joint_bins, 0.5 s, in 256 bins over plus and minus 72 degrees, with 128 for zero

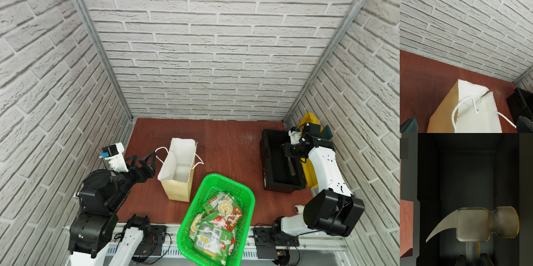R joints -16 85 77 -55 -4 -9, 351 -396 191, 45 -6 -89, -12 -99 1, 10. L joints -6 29 65 -47 9 -27, 188 255 391, 94 -25 -21, -13 -87 47, 88. Camera -99 60 890, 63 0 -78, 2 -100 2

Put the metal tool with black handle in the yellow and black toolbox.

129 134 96 167 130 130 0 128 128 128 128 128 128 255
